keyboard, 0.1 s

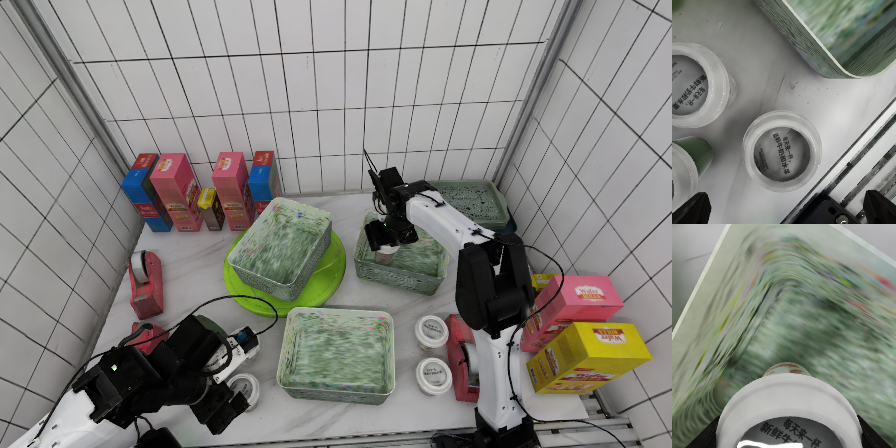R 115 724 563, -9 96 28, 96 2 26, 70. L -215 686 198, 24 94 23, 70 0 -72, 91. Camera 818, -2 75 66, 100 2 0

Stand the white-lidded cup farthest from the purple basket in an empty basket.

R> f2 x11
